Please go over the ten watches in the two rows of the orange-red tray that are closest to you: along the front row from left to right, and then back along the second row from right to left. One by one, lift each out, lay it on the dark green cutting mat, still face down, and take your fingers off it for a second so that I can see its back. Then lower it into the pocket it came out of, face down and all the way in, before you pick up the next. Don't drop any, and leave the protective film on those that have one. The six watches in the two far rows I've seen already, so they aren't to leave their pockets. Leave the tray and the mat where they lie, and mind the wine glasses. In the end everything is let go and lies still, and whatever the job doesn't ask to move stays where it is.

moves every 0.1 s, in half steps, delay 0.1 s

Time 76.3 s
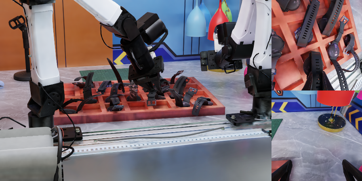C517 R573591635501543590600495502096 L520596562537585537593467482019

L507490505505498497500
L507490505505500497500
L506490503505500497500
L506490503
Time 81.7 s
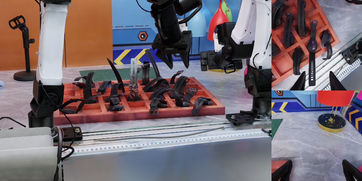C517 R573591635501543590600495502096 L536576554525590536592489462046

L480530488503518543500
L477528494502512533500
L476520498502508523500
L482514501502506514500
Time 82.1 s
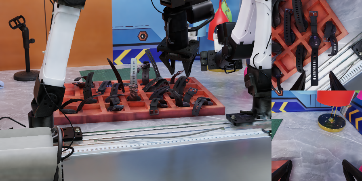C517 R573591635501543590600495502096 L535582552512593535589506454046

L486514500502504513500
L488520500500504512500
L487524502500504512500
L487528502500504510500
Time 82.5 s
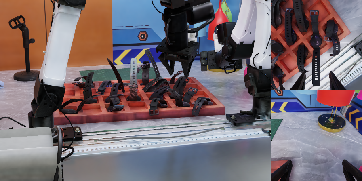C517 R573591635501543590600495502096 L535583552511593535588508453046

L489524502501502508500
L491516503501502508500
L495508503501502506500
L494508501501502506500
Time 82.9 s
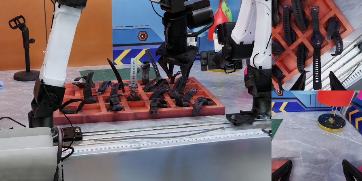C517 R573591635501543590600495502096 L534585552509593535588509453046

L494506501501502506500
L494506501501502506500
L494506501501502506500
L494504501
L494502501
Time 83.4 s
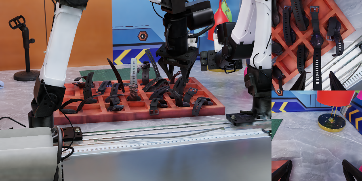C517 R573591635501543590600495502096 L534586552508593535587510452046

L496500499
hold
hold
hold
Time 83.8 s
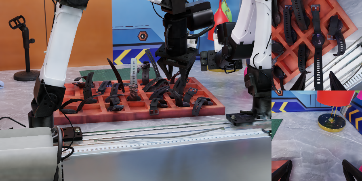C517 R573591635501543590600495502096 L533586552507593535587512452046

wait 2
L499520504
L499538506
L499542506
L503542505
L508534510
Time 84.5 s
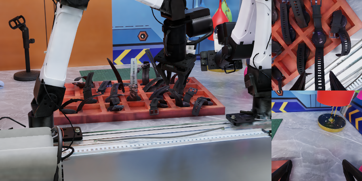C517 R573591635501543590600495502096 L532591552505594535586513451046

L508532510
L506524509
L505522509
L505520509
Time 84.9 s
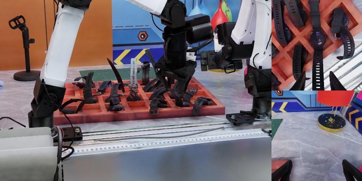C517 R573591635501543590600495502096 L533595552506593535586513451046

L502522511
L502520511
L500520510
L500520510
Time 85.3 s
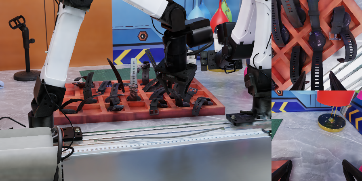C517 R573591635501543590600495502096 L533598552507593535586513451046

L501516508
L501512508
L501508506
L499506506
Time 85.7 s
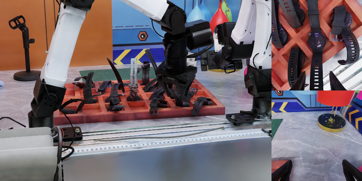C517 R573591635501543590600495502096 L533599553507593535586512451046

L499506506
L497506506
L500504502
hold
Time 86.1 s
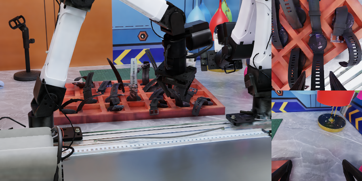C517 R573591635501543590600495502096 L533600554507593536587512451046

hold
hold
hold
hold
L498500498498500500469
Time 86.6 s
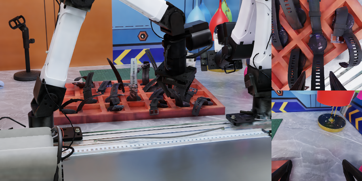C517 R573591635501543590600495502096 L533600554507593536587512451046

L498500498498500500469
L500500498500500500484
hold
hold
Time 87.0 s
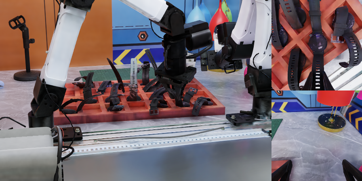C517 R573591635501543590600495502096 L533600554507593536587512451019

hold
L508456501501500494506
L515414505504500487500
L506374513504500487500
L496342526507500485500
L472342546506502489500
L447362560505504495500
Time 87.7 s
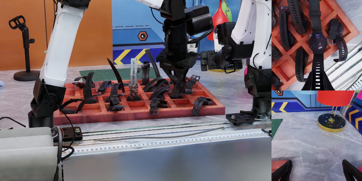C517 R573591635501543590600495502096 L534587556511593536587509451019

L434388564504506501500
L433400559504508503500
L442406553504510501500
L448404552505512497500
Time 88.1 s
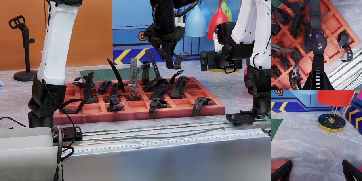C517 R573591635501543590600495502096 L526573568510593536587509452019

L448410552505514495500
L450414554507514495500
L448424554507516495500
L452430556507516495500
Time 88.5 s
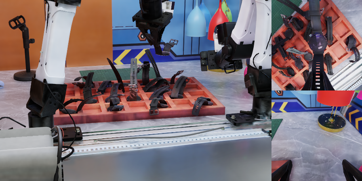C517 R573591635501543590600495502096 L517564578510593536586510450019

L451444560507518495500
L452454563509518497500
L456470565507520497500
L460478568507522497500
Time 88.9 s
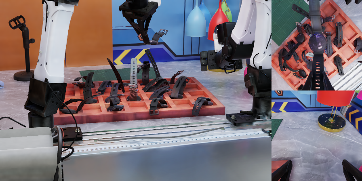C517 R573591635501543590600495502096 L508559588512592536584510446019

L463486573507522497500
L465486575509522497500
L466482577511522496500
L468478580511522496500
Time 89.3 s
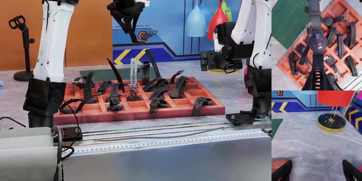C517 R573591635501543590600495502096 L498561598512593534580511441019

L467478582511522494500
L465478581511522496500
L463486575509522495500
L463490573509522497500
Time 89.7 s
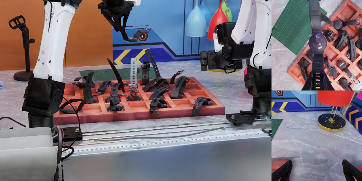C517 R573591635501543590600495502096 L490561611515593535576512436019

L465500571509522497500
L468506569509520497500
L472514568509518495500
L473518570511516496500
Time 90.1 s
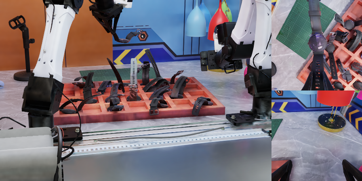C517 R573591635501543590600495502096 L482565621516593534572512431019

L478528567511514494500
L483534564511514494500
L484542558509512494500
L485552552507510495500
